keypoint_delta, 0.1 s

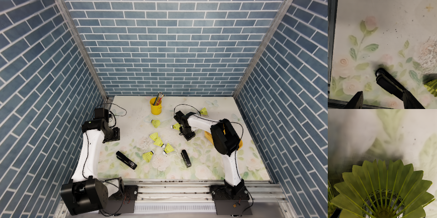R 173 869 473, 18 98 10, 50 -1 -87, 46. L -287 694 368, -5 95 30, 99 0 17, 52. Camera 883, 0 77 64, 100 0 0

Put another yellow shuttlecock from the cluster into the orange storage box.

R500499499521499463478500537 L500500500504500501495500500
